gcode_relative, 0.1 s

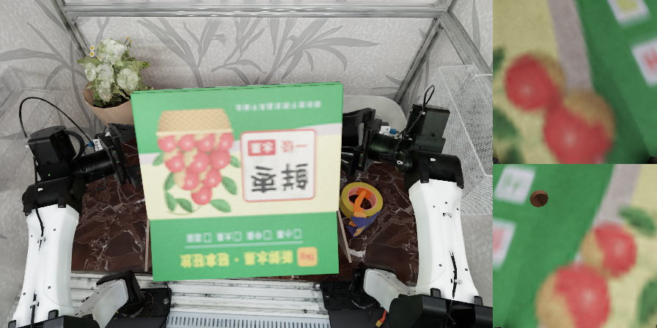R 281 -217 346, 58 76 -30, -46 0 -89, 93. L 276 209 342, 57 -79 -21, 36 0 93, 93. Camera -143 -19 878, 56 1 -83, -3 -100 -3

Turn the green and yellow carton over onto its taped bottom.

T1 G91 G1 X4.9 Y4.1 Z0.9 A0.5 B5.1 C0.8 S93.2
T2 G91 G1 X5.6 Y1.6 Z1.3 A0.8 B4.8 C0.9 S93.2
